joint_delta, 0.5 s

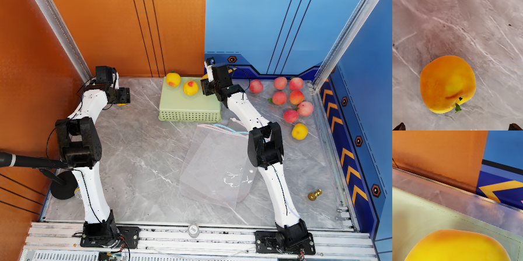R joints 23 151 137 -22 0 0, 643 -36 114, 75 31 -58, 38 -93 0, 58. L joints 6 129 105 -32 0 0, 566 364 88, 56 6 -83, 11 -99 0, 77. Camera -99 -11 933, 51 3 -86, 3 -100 -1

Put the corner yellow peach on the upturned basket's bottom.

R501497495505499501496 L499501506496496499501
